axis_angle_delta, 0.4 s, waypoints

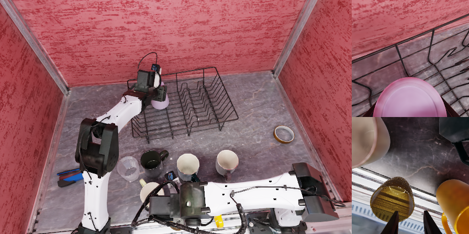R 54 16 122, 17 4 -98, 39 -92 3, 32. L 572 77 134, 73 -28 -62, -36 -93 0, 67. Camera -82 43 854, 56 -4 -83, -9 -100 -2

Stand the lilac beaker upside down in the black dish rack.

right gripper: 3.2
left position: -0.3 0.1 -0.8; rotation: 0.30 0.93 -0.20 1.4; gripper: 3.7
